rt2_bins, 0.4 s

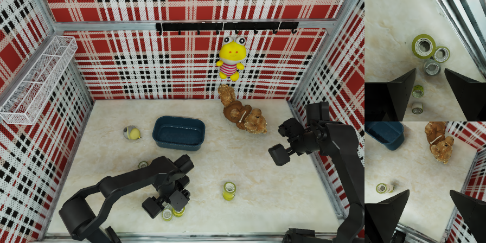R 295 -304 228, 43 12 -89, 45 -89 10, 86. L 176 117 55, -2 3 -100, -72 69 3, 60. Camera -122 55 877, 64 0 -77, -1 -100 -1

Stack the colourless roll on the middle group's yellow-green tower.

0 128 128 128 128 128 128 0 129 132 127 127 129 123 77
